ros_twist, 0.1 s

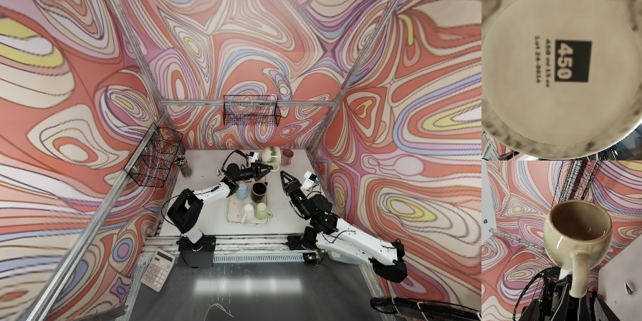R 224 -133 377, 91 40 12, 24 -26 -93, 46. L 274 -84 360, 9 -97 25, -18 23 96, 16. Camera -121 71 903, 63 -1 -77, -1 -100 1

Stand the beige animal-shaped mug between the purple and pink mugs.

right_twist: {linear: {x: 0.000, y: 0.000, z: 0.000}, angular: {x: 0.00, y: 0.00, z: 0.00}}
right_gripper: {position: 0.046}
left_twist: {linear: {x: -0.003, y: -0.003, z: 0.003}, angular: {x: 0.00, y: 0.00, z: 0.00}}
left_gripper: {position: 0.000}
